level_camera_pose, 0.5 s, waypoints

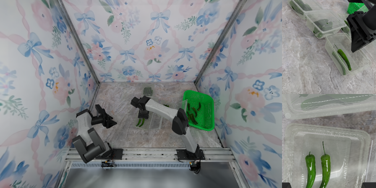R 15 804 365, 7 98 19, 98 -3 -20, 29. L -219 758 331, 80 41 44, 59 -39 -71, 74. Camera 886, 0 78 62, 100 1 0
R504701341507598519598497480029 L445690333580541544559461429074

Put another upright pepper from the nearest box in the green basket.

R504718345505598517598498481031
